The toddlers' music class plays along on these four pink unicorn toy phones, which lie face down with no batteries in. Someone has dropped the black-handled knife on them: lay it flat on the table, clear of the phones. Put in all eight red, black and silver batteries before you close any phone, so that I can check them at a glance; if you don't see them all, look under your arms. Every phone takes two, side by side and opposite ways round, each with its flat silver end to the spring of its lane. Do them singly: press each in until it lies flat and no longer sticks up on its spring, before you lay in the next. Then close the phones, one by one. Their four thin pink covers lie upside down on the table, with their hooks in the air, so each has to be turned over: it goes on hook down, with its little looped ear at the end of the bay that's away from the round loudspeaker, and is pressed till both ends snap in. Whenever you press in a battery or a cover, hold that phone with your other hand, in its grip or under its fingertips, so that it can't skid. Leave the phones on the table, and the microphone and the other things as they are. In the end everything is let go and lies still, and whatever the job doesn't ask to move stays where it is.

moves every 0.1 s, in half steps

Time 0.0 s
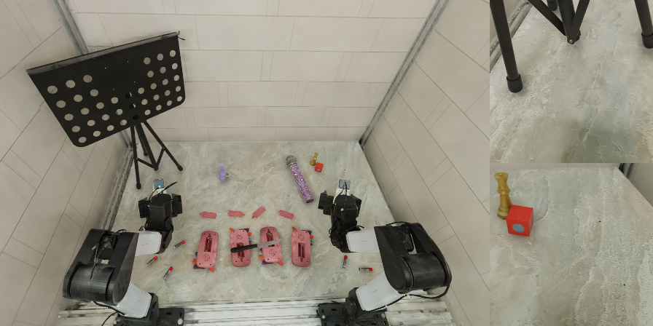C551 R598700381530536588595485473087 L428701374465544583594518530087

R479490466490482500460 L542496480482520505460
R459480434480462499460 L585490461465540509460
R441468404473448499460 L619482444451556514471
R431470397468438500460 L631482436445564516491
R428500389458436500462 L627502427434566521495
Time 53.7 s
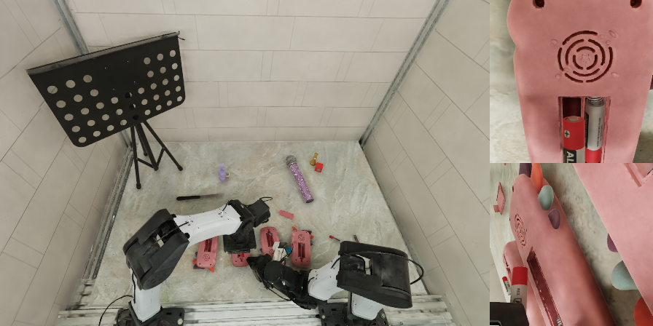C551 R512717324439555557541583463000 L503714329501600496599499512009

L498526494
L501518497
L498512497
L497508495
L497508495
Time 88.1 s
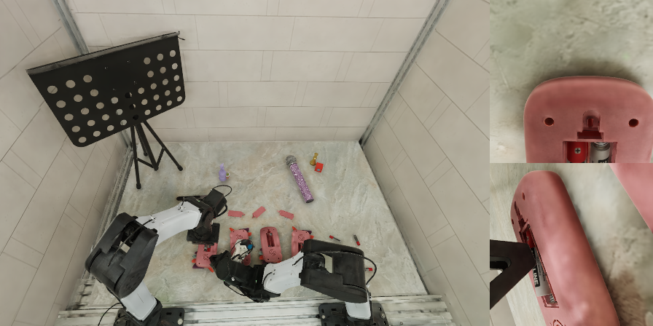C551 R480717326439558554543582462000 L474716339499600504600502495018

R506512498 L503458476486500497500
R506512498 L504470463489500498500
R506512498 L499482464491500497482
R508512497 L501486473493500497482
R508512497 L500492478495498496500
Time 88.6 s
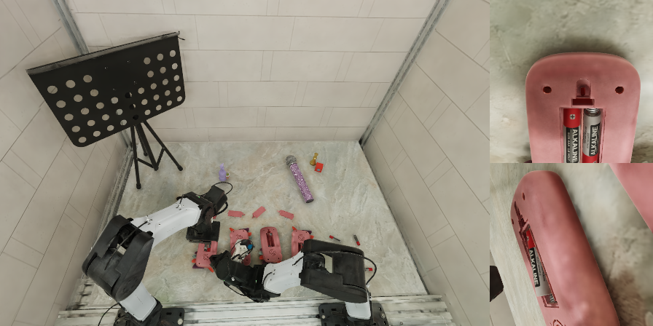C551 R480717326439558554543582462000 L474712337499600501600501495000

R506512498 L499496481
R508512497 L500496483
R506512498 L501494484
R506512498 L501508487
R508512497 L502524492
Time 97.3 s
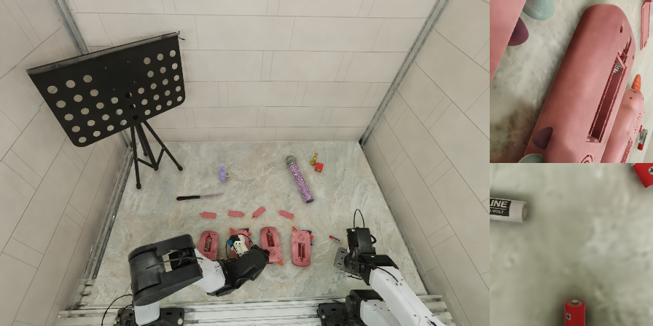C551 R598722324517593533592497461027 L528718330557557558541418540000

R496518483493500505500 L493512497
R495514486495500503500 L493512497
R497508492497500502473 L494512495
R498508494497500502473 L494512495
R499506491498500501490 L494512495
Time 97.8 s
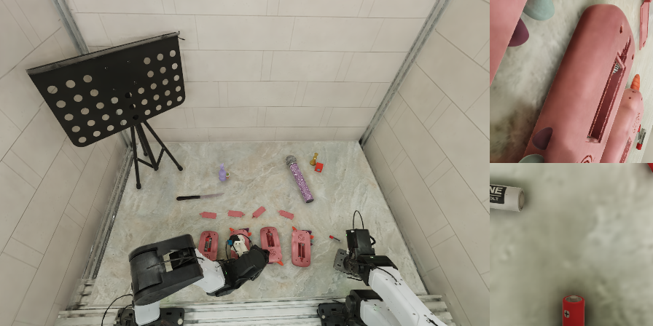C551 R597723324516593532592497462009 L528718330558557558540418540000

R500506493498500501491 L494510495
R500506493498500501491 L494510495
R499510491496500501491 L494510495
R495474493496498501491 L495510496
R492438496 L495510496
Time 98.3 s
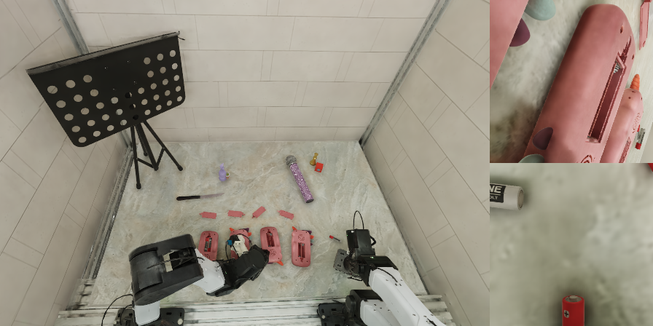C551 R597722323516594531592497462009 L528718330558557558540418540000

R472420502492486503491 L495510496
R450414515493476505491 L493510497
R418440515486464507491 L493510497
R398462510477458509491 L493510497
R379478515473460507491 L493510497
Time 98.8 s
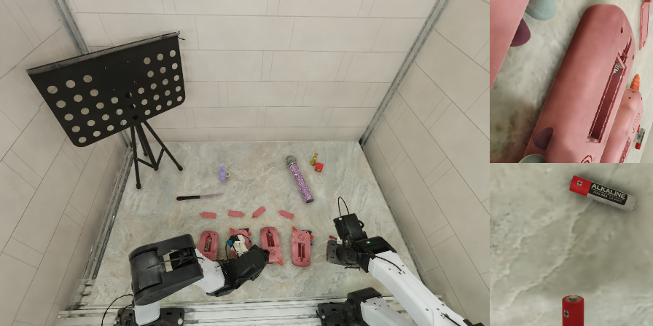C551 R583711327506596527599498485009 L528718330558557558540418541000

R370480527476464507491 L493510497
R364480535479472505491 L493510497
R362478539482478505491 L493510497
R360478541481486504491 L493508497
R361480535480490502491 L493508497
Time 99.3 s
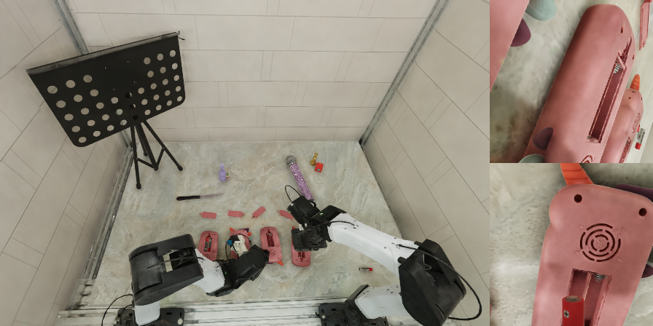C551 R555709335500599511600499509009 L528718330558557558540418541000

R372486530480496499491 L496508498
R385490521481500496491 L494506499
R412498510484502494491 L496506498
R432504503485504493491 L496506498
R463510496488504494491 L496506498
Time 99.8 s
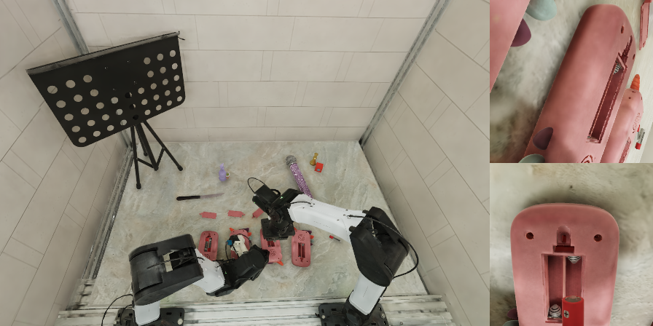C551 R533710341500600503599499513009 L528718330558557558540418541000

R481516494492506496491 L496506498
R494508492495504496491 L496506498
R497502492 L496506498
R495500493 L496506498
R495500493 L496506498
R495500493 L496506498
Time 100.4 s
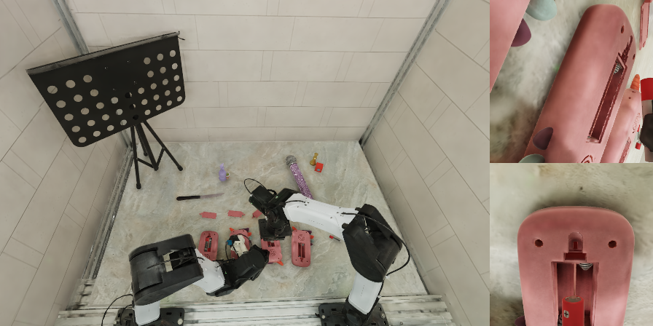C551 R532712340501600501599499511009 L528718330558557558540418541000

R497500495 L496506498
R498500497 L496506498
L496506498
R499496498 L496506498
R499496498 L496506498
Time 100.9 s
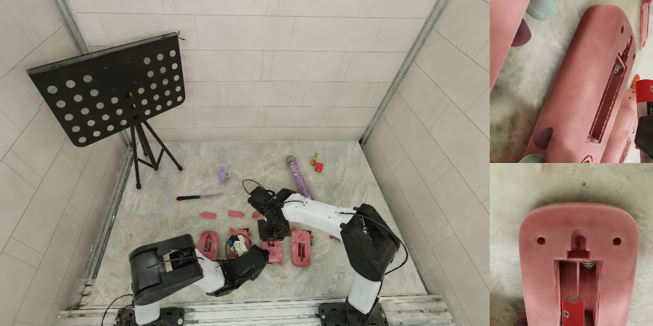C551 R531712340502600500599498511009 L528718330558557558540418541000

L496506498
L496506498
L496506498
L496506498
R501508504503500501491 L496506498
R498518508 L496506498
R498518508 L496506498
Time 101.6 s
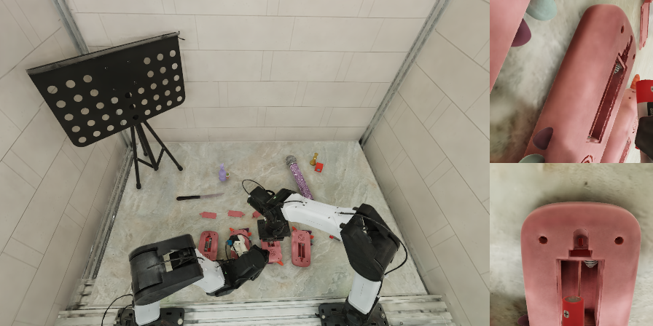C551 R531713340502600500599498511009 L528718330558557558540418541000

R499518506 L496506498
R502512503 L496506498
R504508502 L496506498
R504518502 L496506498
R506526501 L496506498
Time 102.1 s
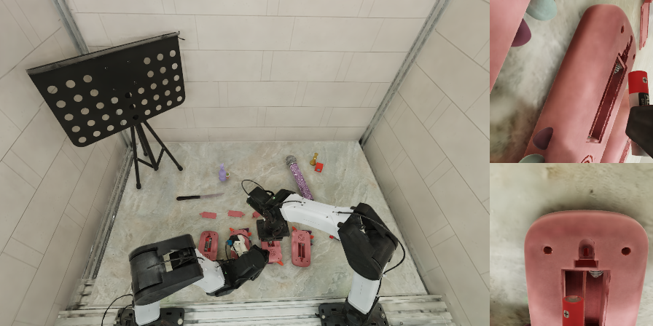C551 R530714340502600501599498511009 L528718330558557558540418541000

R506534501 L496506498
R504536499 L496506498
R504526502 L496506498
R504516502 L496506498
R506510501 L496506498
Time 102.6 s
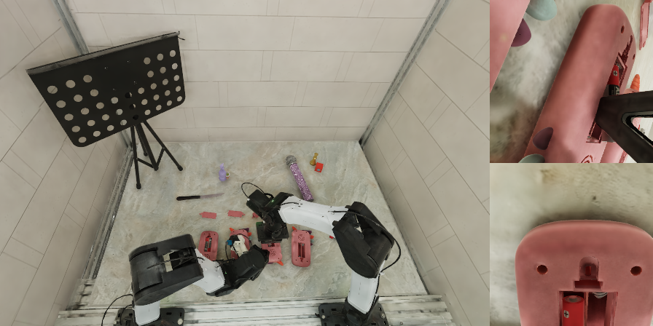C551 R530718340502600501599498511009 L528718330558557558540418541000

R504508499 L496506498
R506508498 L496506498
R506508498 L496506498
R504506499 L496506498
R504506499 L496506498
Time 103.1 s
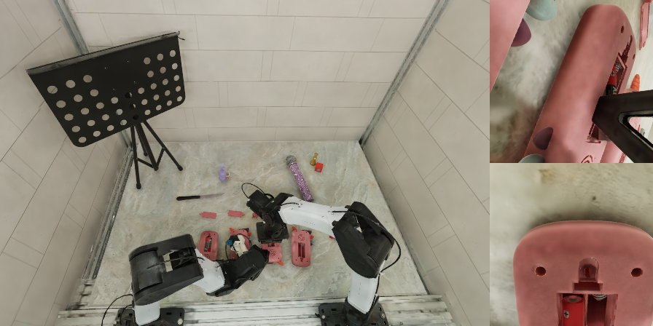C551 R531718340502600501599498511009 L528718330558557558540418541000

R504506499 L496506498
R506494498 L496506498
R506484498 L496506498
R506484498 L496506498
R504486499 L496506498
R504486499 L496506498
R504486499 L496506498
R504486499 L496506498
R504484499 L496506498
R504486499 L496506498
R504486499 L496506498
R502488513509500499491 L496506498
R497490531517500500491 L496506498
R496492532517500500491 L496506498
R495496528516500501491 L496506498
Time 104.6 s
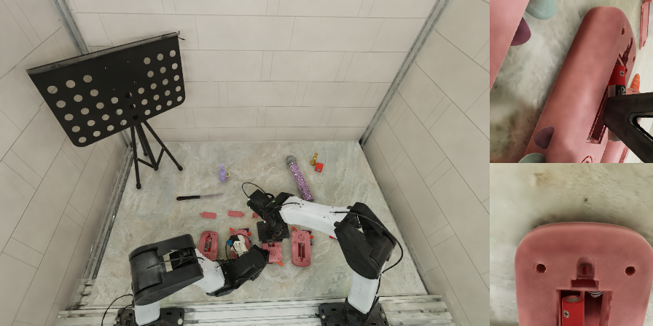C551 R531717341503600503599497511009 L528718330558557558540418541000

R494496523513500501491 L496506498
R493498522511500502491 L496506498
R492498520509500503514 L496506498
R491498518509500503508 L496506498
R491498516508500504506 L496506498
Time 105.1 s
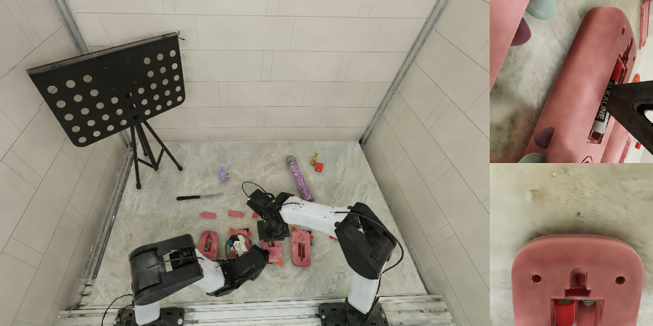C551 R532717343504600506599495511018 L528718330558557558540418541000

R491498511505500504500 L496506498
R492500506 L496506498
R494500502 L496506498
R496500501 L496506498
R499484491489500502500 L496506498
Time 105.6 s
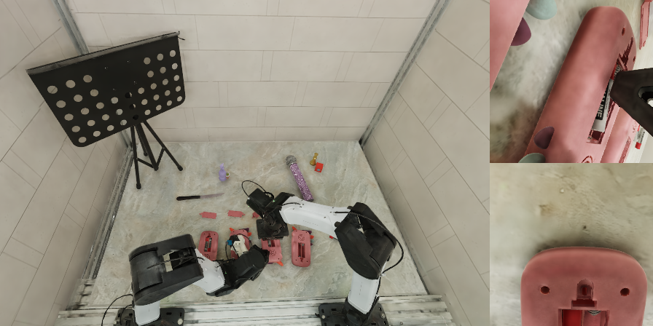C551 R531716344503600509599496511017 L528718330558557558540418541000

R499468484481500501500 L496506498
R500468471481500501500 L496506498
R505478458484500499500 L496506498
R513496455485500496482 L496506498
R512500465488500496482 L496506498
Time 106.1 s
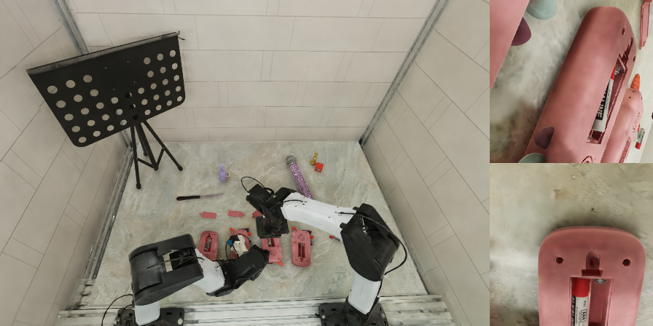C551 R530711343501600505599498511002 L528718330558557558540418541000

R510506472488500496500 L496506498
R509508474489500498500 L496506498
R507508475491500497500 L496506498
R507508475491500497500 L496506498
R508520480492500498500 L496506498
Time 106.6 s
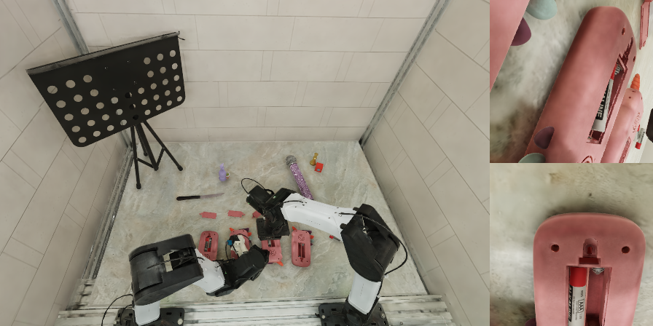C551 R530712341502600502599498511000 L528718330558557558540418541000

R505532487494500499500 L496506498
R503528493 L496506498
R494518502 L496506498
R492512506 L496506498
R493510505 L496506498
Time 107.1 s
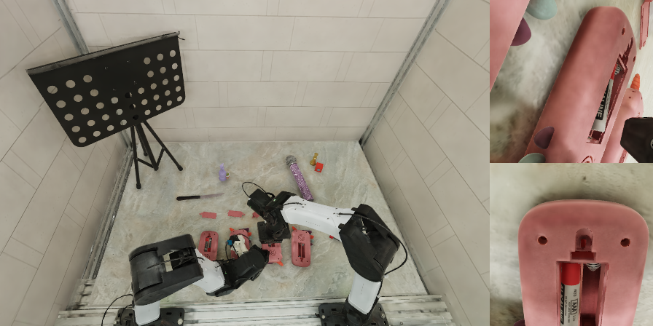C551 R532714339503600500599497511000 L528718330558557558540418541000

R495516503 L496506498
R495522503 L496506498
R497526502 L496506498
R498528501 L496506498
R498526501 L496506498
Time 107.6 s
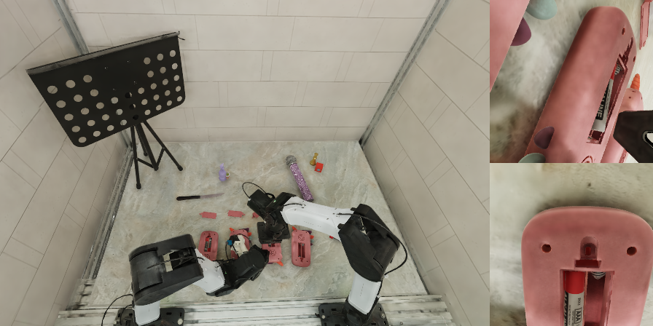C551 R531715339501600501599499511000 L528718330558557558540418541000

R500524500 L496506498
R502528496497500495500 L496506498
R507536493493500493500 L496506498
R509544489492500491500 L496506498
R512546489492500491500 L496506498
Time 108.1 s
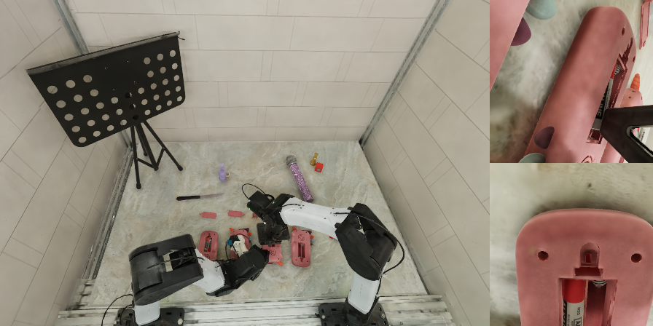C551 R531717339502600501599498511000 L528718330558557558540418541000

R516552484490500490500 L496506498
R519560482488500486500 L496506498
R521560481486500487500 L496506498
R520560479486500487500 L496506498
R521556481488500486500 L496506498
R517546483490500490500 L496506498
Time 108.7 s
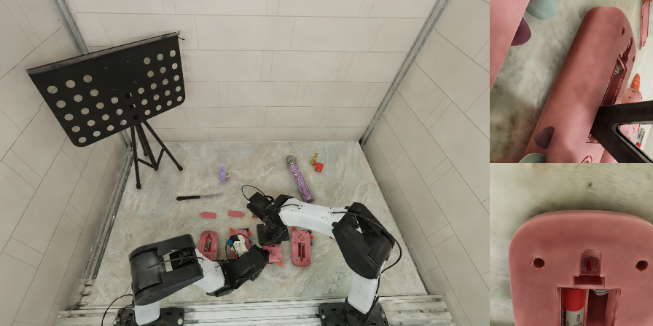C551 R531719339503600500599497511000 L528718330558557558540418541000

R517546483490500490500 L496506498
R517546483490500490500 L496506498
R517546483490500490500 L496506498
R517546483489500488500 L496506498
R512504492495500493500 L496506498
R503460501500500500500 L496506498
R503450501 L496506498
R501444502 L496506498
R509450506502512503500 L496506498
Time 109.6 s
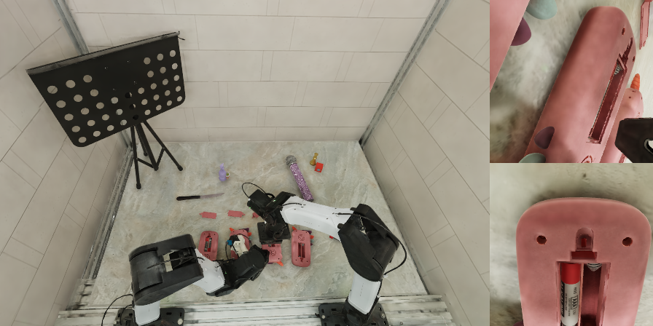C551 R531714339503600500599497510000 L528718330558557558540418541000

R522462504499522503500 L496506498
R542470505496540505528 L496506498
R559476508495554506528 L496506498
R578486504493570507518 L496506498
R584492503491582508500 L496506498
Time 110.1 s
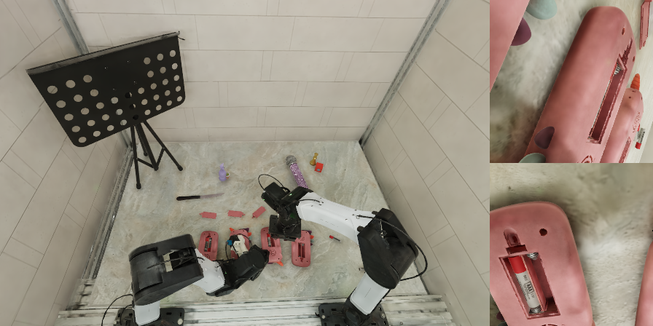C551 R539709340499600499599501487027 L528718330558557558540418541000

R586494504492590510500 L496506498
R582492509494596512500 L496506498
R581492512495600513500 L496506498
R580492513493602515500 L496506498
R580494513493604515500 L496506498
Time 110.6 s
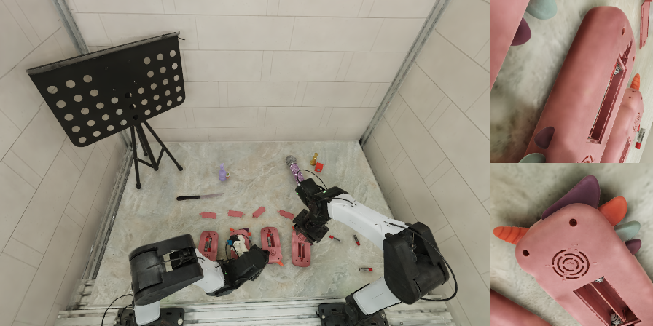C551 R560707341490599497568504427027 L528718330558557558540418541000

R580496513493604515500 L496506498
R578496511493606515500 L496506498
R581494512491606516500 L496506498
R580494513493606517500 L496506498
R581496512493606517500 L496506498
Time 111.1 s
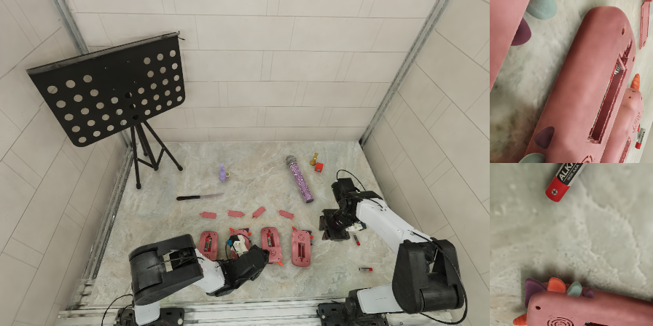C551 R579707342481598502504503400027 L528718330558557558540418541000

R577504510494596516500 L496506498
R573510510494590516500 L496506498
R567526512496568512500 L496506498
R561538514498552511500 L496506498
R537532511498530508500 L496506498
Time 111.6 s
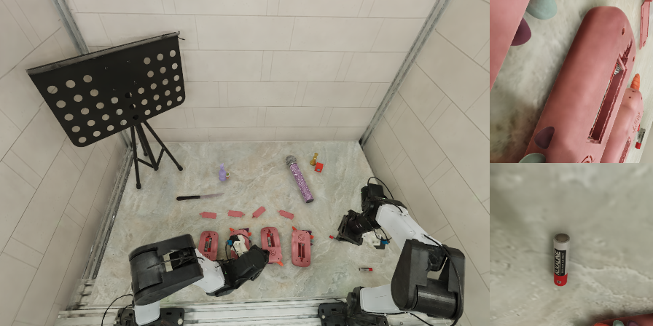C551 R593710343476597510456499410027 L528718330558557558540418541000

R518524509499514506500 L496506498
R506510508 L496506498
R502508506 L496506498
R501508502 L496506498
R502508499 L496506498
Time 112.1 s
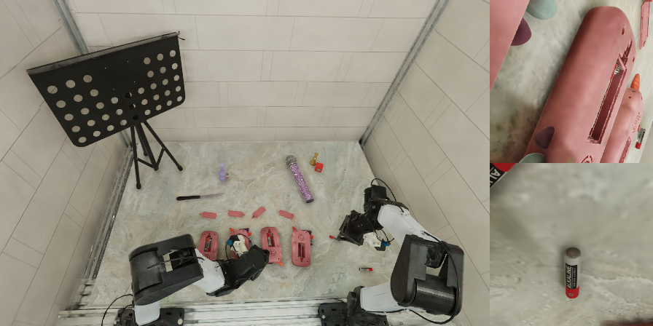C551 R594711344475596512453499412027 L528718330558557558540418541000

R502508499 L496506498
R502506499 L496506498
R502504499 L496506498
L496506498
L496506498
L496506498
L496506498
R502518499 L496506498
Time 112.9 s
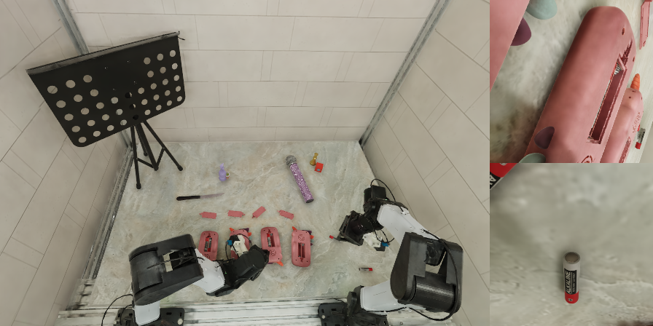C551 R595712344475596511452498412027 L528718330558557558540418541000

R503538501 L496506498
R504550502 L496506498
R506550508 L496506498
R505536514506500498500 L496506498
R506526515508500497500 L496506498
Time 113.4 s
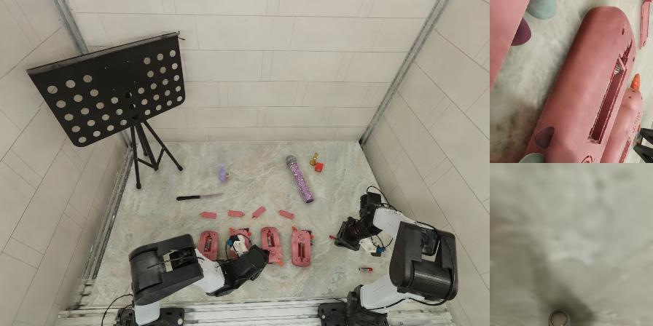C551 R595721343474596509452495413027 L528718330558557558540418541000

R505520514506500498500 L496506498
R502520511 L496506498
R503514508 L496506498
R501506504 L496506498
R501506502 L496506498
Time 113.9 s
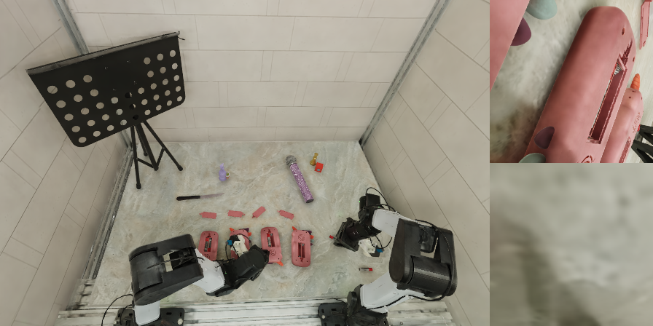C551 R595723344474596510451496413027 L528718330558557558540418541000

R501506502 L496506498
R501506502 L496506498
R501506502 L496506498
R501506502 L496506498
R501506502 L496506498
R501506502501498497473 L496506498
R501506502502498499473 L496506498
R499506498499498498490 L496506498
R503500498501500497491 L496506498
R503500498501500497491 L496506498
R501500497499498498491 L496506498
R499468498 L496506498
R497434499501496497491 L496506498
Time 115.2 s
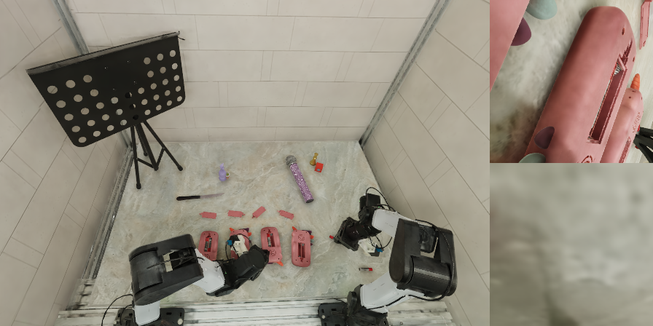C551 R595723344474596511451496413009 L528718330558557558540418541000

R486416500501482494491 L496506498
R475408505506468491491 L496506498
R454430497505444487491 L496506498
R440450488503428483491 L496506498
R432466486505412479491 L496506498
